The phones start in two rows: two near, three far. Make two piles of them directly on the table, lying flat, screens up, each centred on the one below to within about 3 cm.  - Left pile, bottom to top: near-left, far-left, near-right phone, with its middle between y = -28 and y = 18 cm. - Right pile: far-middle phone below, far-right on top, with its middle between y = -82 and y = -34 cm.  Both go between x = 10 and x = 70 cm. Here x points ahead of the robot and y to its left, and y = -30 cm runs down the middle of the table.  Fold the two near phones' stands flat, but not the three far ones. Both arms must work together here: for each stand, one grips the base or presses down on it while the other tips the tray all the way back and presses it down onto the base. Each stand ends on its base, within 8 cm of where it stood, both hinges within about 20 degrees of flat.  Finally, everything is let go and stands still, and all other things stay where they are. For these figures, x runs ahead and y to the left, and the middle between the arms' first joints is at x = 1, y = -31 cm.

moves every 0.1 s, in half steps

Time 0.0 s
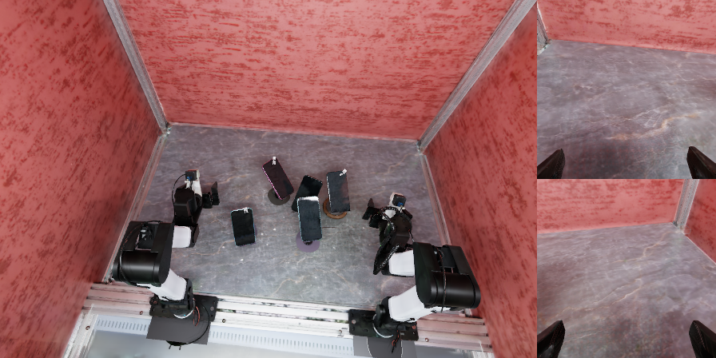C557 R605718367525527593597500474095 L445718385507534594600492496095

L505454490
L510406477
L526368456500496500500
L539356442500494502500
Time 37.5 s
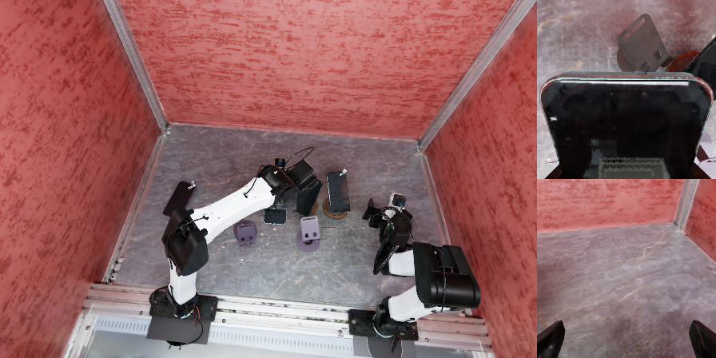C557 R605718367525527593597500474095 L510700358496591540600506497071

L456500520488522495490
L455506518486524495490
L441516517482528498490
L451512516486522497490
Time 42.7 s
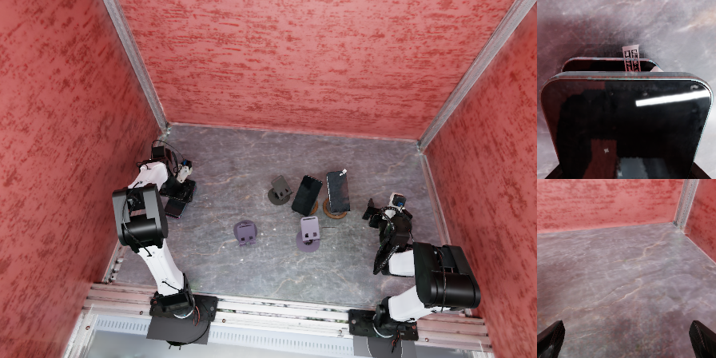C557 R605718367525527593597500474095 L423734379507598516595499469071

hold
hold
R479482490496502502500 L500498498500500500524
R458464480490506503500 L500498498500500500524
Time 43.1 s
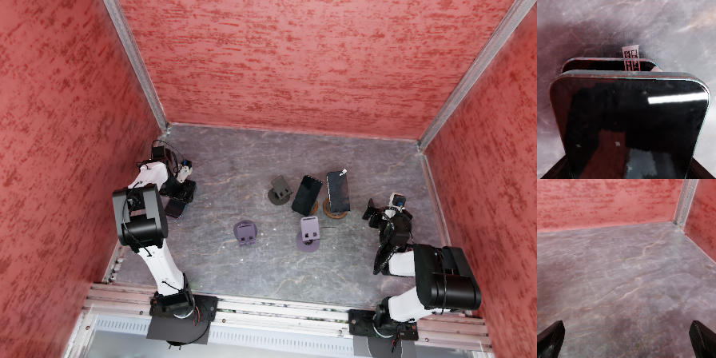C557 R604716367525528593597500474095 L423734379507598516595499469085

R447452470488508505500 L500498498500500500519
R440466475482512506500 L500496498
R442498481472518506500 L500496498
R438516483468520505500 L498494498
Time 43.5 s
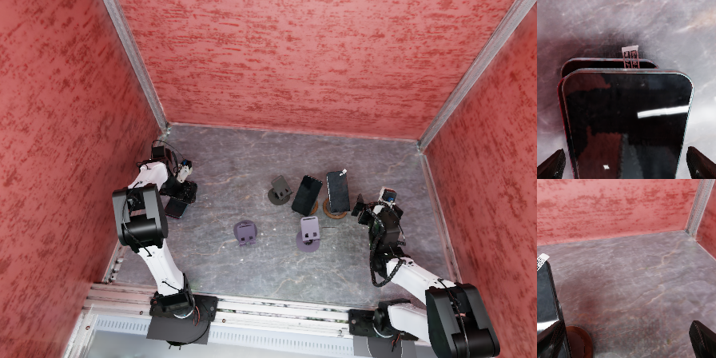C557 R592706365523528593597503476095 L424734379507598516595499469094

R440514483470524503500 L498484498
R444506485474526502500 L500474498
R445498489478526502500 L500464498
R445504491476526502500 L498448502
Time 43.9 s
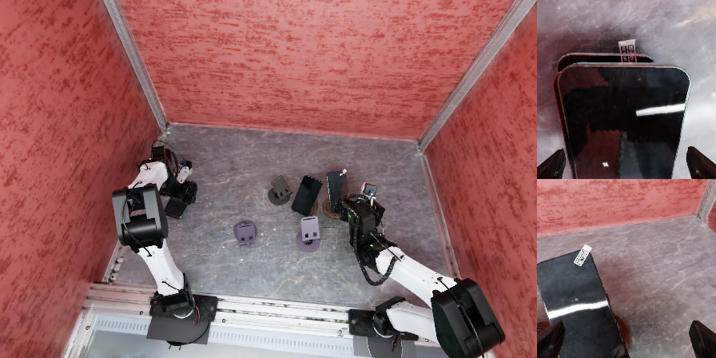C557 R575704365525539589596503471095 L424734378507599514595498469094

R445510491476526500500 L497434506
R445512491476524500500 L498426504
R445510491478524498500 L524422494501504494489
R445510491480524498500 L549422484501508488489
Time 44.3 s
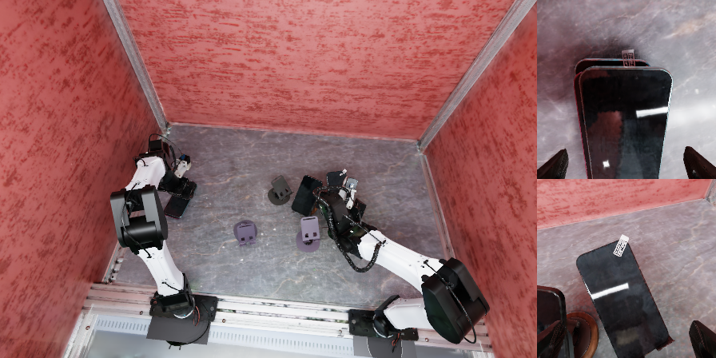C557 R561704367528547583594504466095 L424726379508599515595497468087

R445510493480522498500 L570422478498510480494
R473510488484520495500 L561438481499508484500
R475510488483518493500 L567444480498508482489
R467510491483518491500 L572450476498506480489
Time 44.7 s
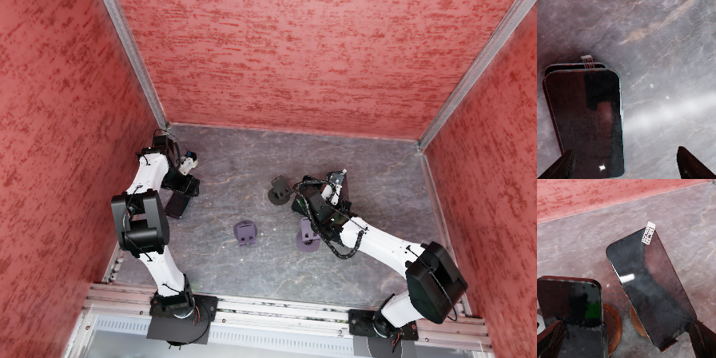C557 R552704369531554578592504460095 L433720377517598513593489464076

R444508499483516493500 L586446473498508476494
R463508493487514491500 L568452478500506480500
R473512494485516491500 L570454476500506480488
R474514498483516489500 L574458474500506478488
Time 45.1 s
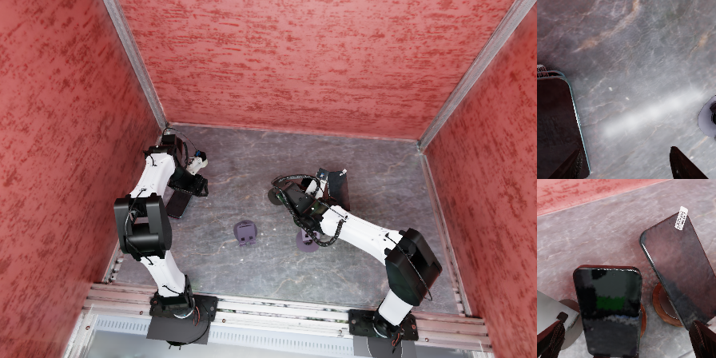C557 R541705371533559574590504457095 L444716374526596511590480460065

R455514510483516491500 L588458468498508476494
R470516499485512489500 L572464472498508480500
R497516486487508487500 L571470468496508478489
R518512478489506487500 L575476463494506478489
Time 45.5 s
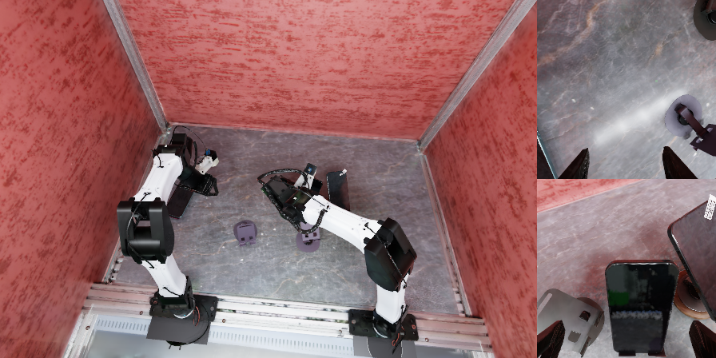C557 R534706374535562570588503453095 L455712372536593509585472456055

R521508482493504487500 L583476459494508476493
R515504487493504489500 L571476464496506480500
R515504487495504488500 L562476471496506480488
R515504487495502488500 L552480475498504482489
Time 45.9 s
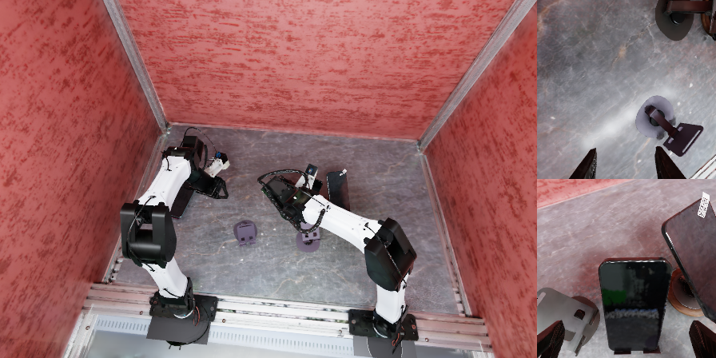C557 R535706373537563569588502452095 L465710368544590506581464453043

R511504491495502490500 L548484478499504484494
R509504493497502492500 L546484478499504486500
R506502497499502494500 L541482484501502486500
R504498500 L533482487501502488500
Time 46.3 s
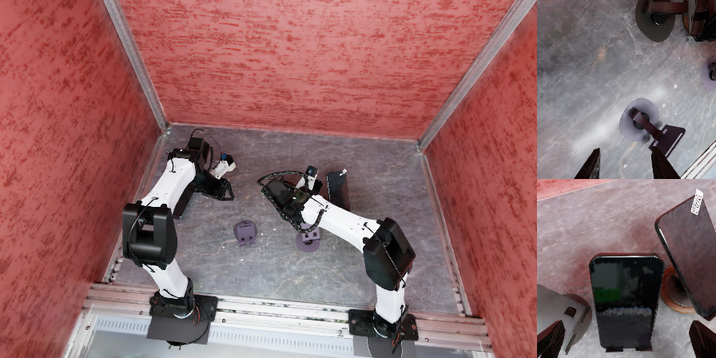C557 R536707372539563567587498451095 L470710366548588503578459453040

R502496500 L529484487501502490500
R500494502 L527484488503502490500
R498496502 L527484488503502490500
L527484488503502490500
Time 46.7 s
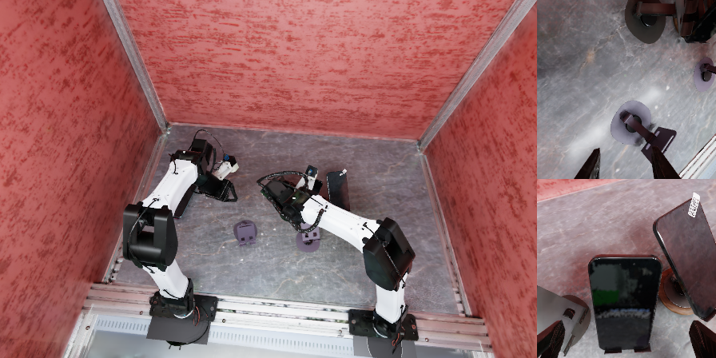C557 R536707372540562567587497451095 L473709365551586503577456453040

L521482492503502492500
L515484493501502494500
L509486493
L509486493
L509486493
L509486493
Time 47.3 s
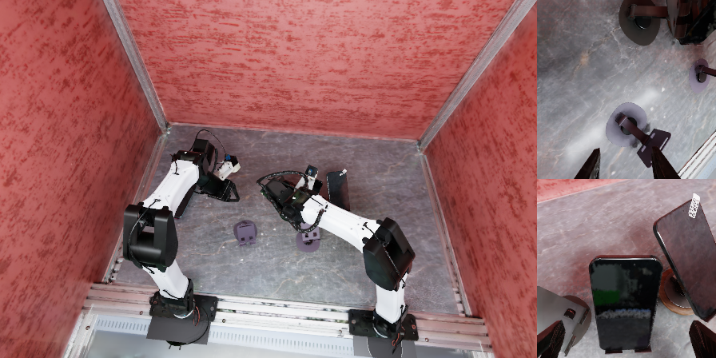C557 R536707372540562567587497451095 L475709364552585502576455453040

L508486495
L504490496
L502496498
hold
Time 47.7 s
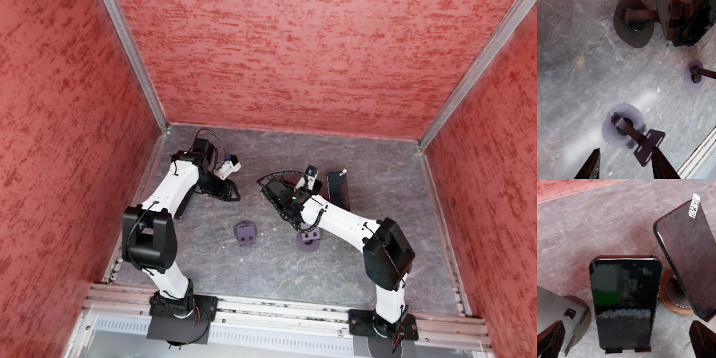C557 R536707372540562567587497451095 L476707364553585503575455452040

hold
hold
R509518515500500502495
R521534532502502504495
R528548544
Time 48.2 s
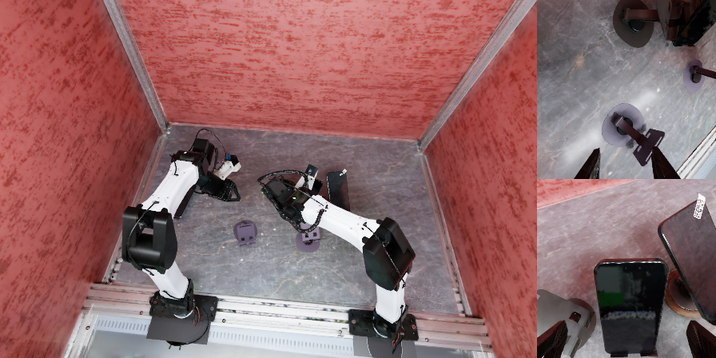C557 R536707374539561569587500450091 L476707364553585503575454452040

R534560547
R528556542
R519548534496496500500
R510536523494494501500
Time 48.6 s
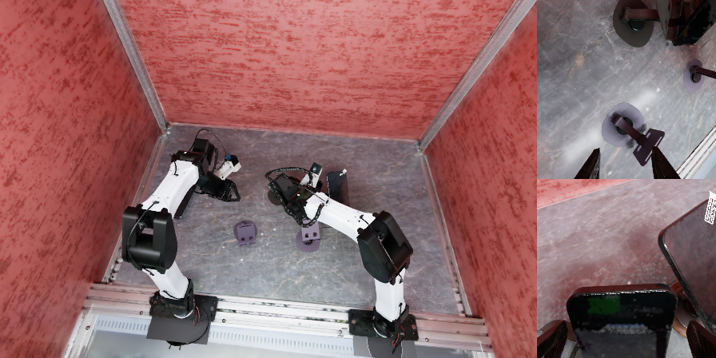C557 R541713380541560568586500448091 L476707364553585503575454452040

R505528514494494503500
R503524506492494501500
R502522500492496501500
R504524498492496501500
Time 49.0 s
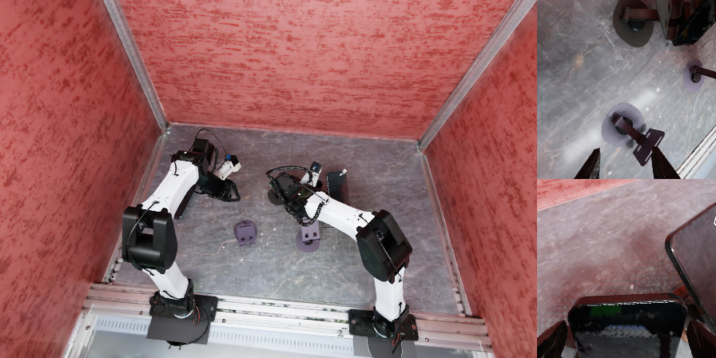C557 R541714382541560569586500449091 L476707364553585503575454452040

R504522498492496501500
R504520498492496501500
R504520498492498501500
R504514498494498501467
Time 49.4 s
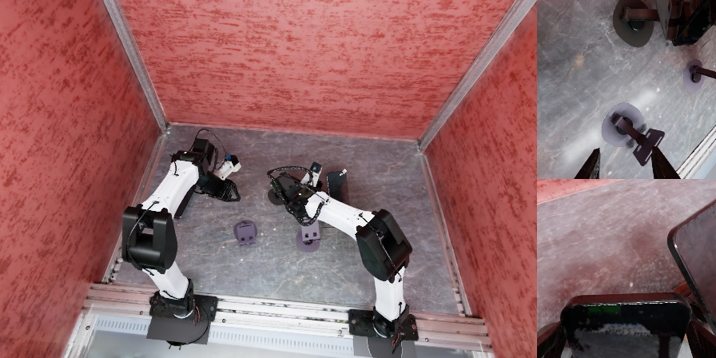C557 R541716382540562568586500450083 L476707364553585503575454452040

R502510498496498500467
R500504498498500500482
R500504498500500500487
R500504498500500500487
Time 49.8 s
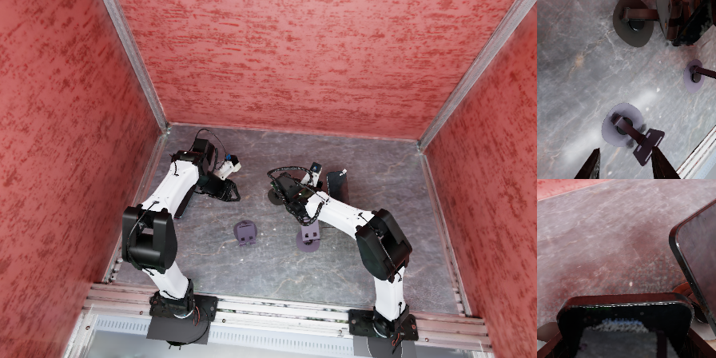C557 R541716382540562568587499450072 L476707364553585503575454452040

R500504498500500500487
R505472506
R507442513
R501418508
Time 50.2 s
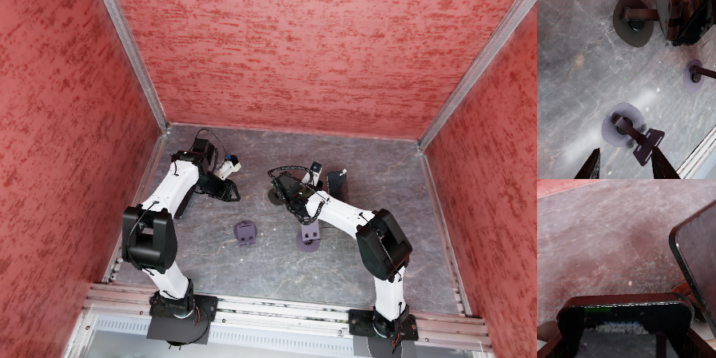C557 R542715382540563566587498450072 L476707364553585503575454452040

R496398502504500502490
R516382495498492504490
R545374488486484505490
R571382490483480508490
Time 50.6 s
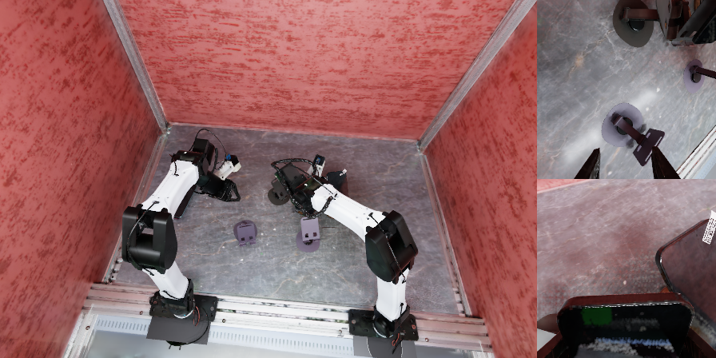C557 R545708381537569562589494454072 L476707364553585503575454452040

R588390496485480507490
R588414494485476507490
R555442491488478503490
R553466489486474503490
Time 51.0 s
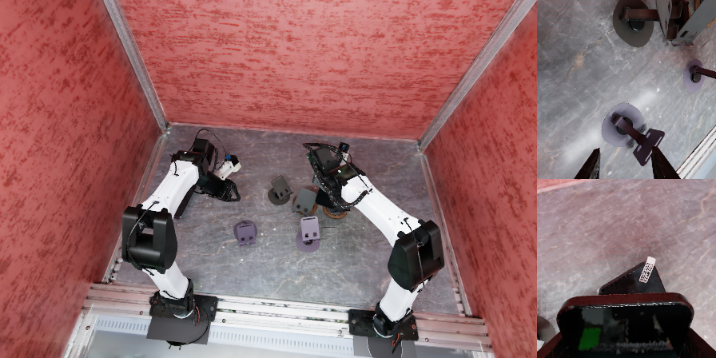C557 R559699382531576557591494459072 L476707364553585503575454452040

R559474491484474503490
R571474490482472506490
R558460497492478505490
R554464495493476507490
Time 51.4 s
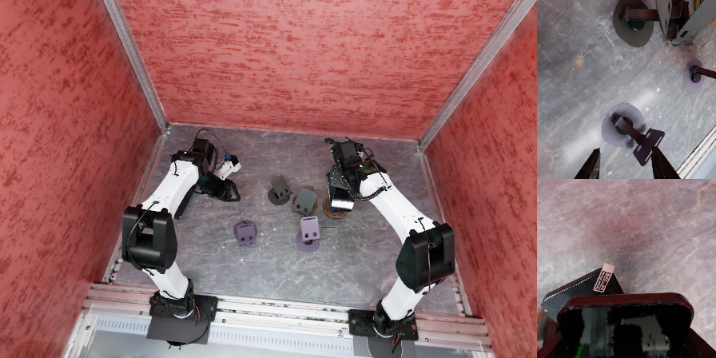C557 R572703380525584547594491468072 L476707364553585503575454452040

R554472493491472507490
R564482493487470507490
R556476495492476505490
R550482496492476505490
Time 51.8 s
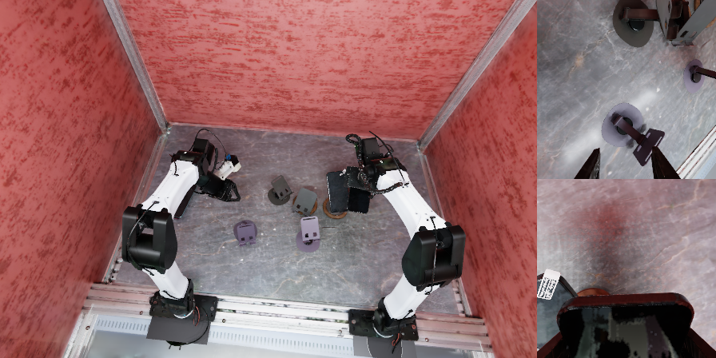C557 R583705379518590540597491477072 L476707364553585503575454452040

R548490496490472505490
R558502497484470505490
R550500500488476503490
R545512504486474503490
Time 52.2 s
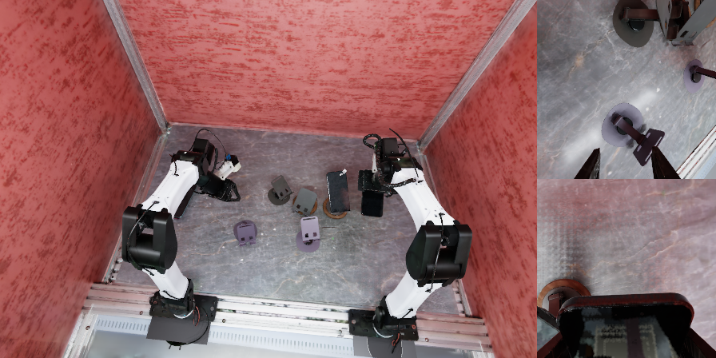C557 R592709377513594533598492485072 L476707364553585503575454452040

R541514509488472503490
R547520512486470505490
R541508512492476503490
R537516511490476503490
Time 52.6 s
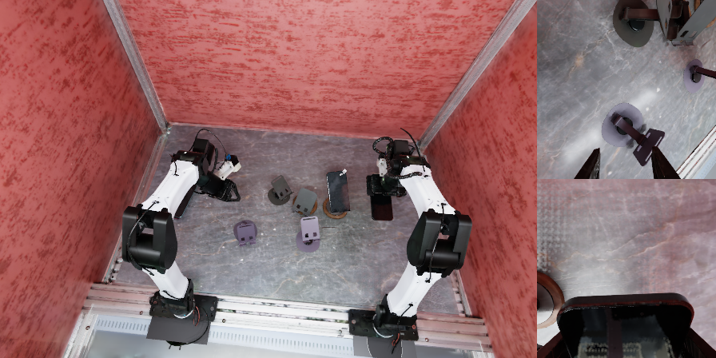C557 R602718376508597522600493495072 L476707364553585503575454452040

R529524510488474505490
R531538511484472505490
R525528510488476505490
R519530506488478503490
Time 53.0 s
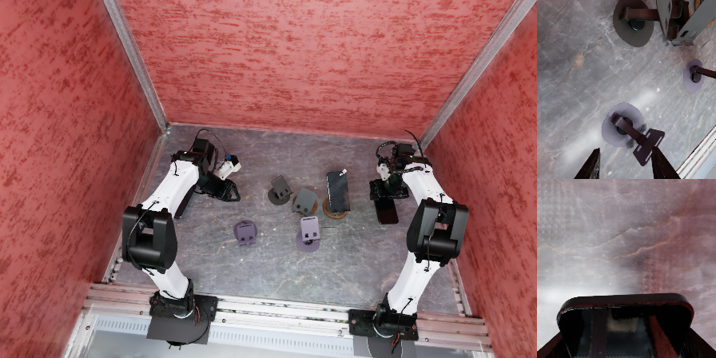C557 R607728375503599512600496506072 L476707364553585503575454452040

R507524507490478503490
R503524512492480505490
R503524510490482505490
R503508508494488505490
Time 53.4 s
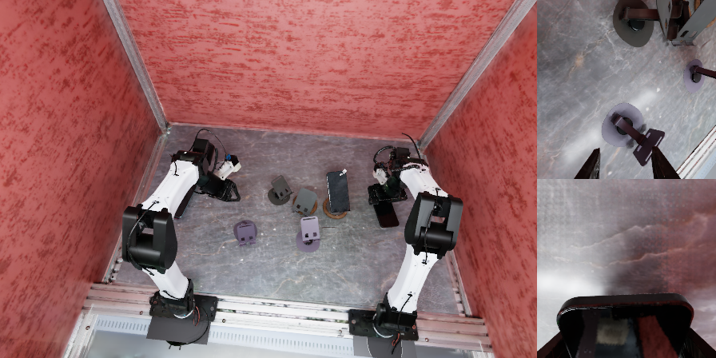C557 R608736375501600505599498514072 L476707364553585503575454452040

R501500510500492502490
R499496508504494502490
R497498508504496502490
R497504506
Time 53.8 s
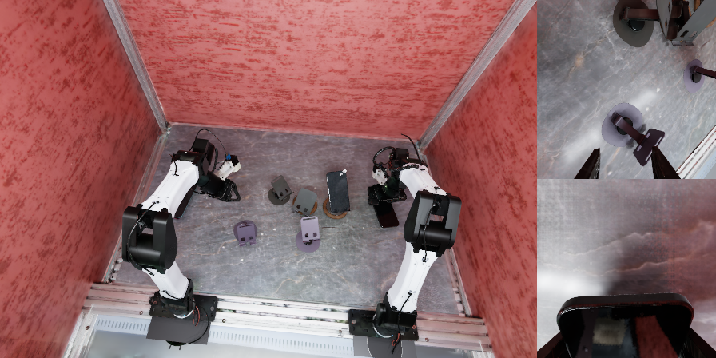C557 R608737376501600505599498516072 L476707364553585503575454452040

R496506502
R496510502
R496510502
R496508502
